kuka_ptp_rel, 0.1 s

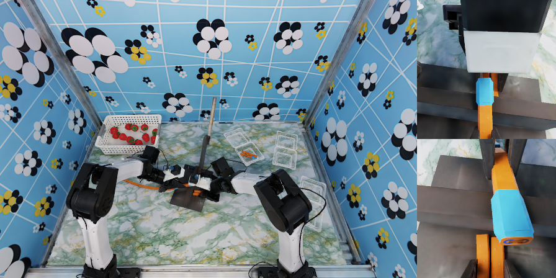R joints 33 113 61 -7 -30 -41, 318 -2 23, 9 65 -75, 99 -14 -1, 25. L joints -14 117 68 -28 59 75, 334 74 63, -11 -86 -51, -99 12 1, 11. Camera -91 -39 909, 62 0 -78, 0 -100 -1

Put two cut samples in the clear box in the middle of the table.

R: PTP_REL {A1 0.00, A2 -0.05, A3 0.02, A4 -0.08, A5 -0.04, A6 0.00}
R: GRIP(14.4)
L: GRIP(5.7)
